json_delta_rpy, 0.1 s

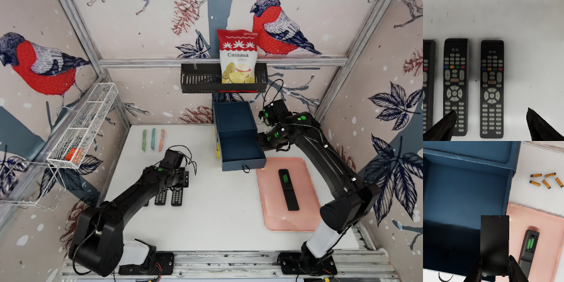R 375 -156 264, 42 11 -90, 25 -97 0, 30. L 307 218 106, 45 1 -89, 0 -100 -1, 80. Camera -116 53 880, 64 1 -77, 0 -100 -1

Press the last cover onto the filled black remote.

{"right": {"position": {"x": -0.2, "y": -9.9, "z": -2.3}, "rotation": {"roll": 0.1, "pitch": 0.2, "yaw": -0.7}, "grip": 0.24}}
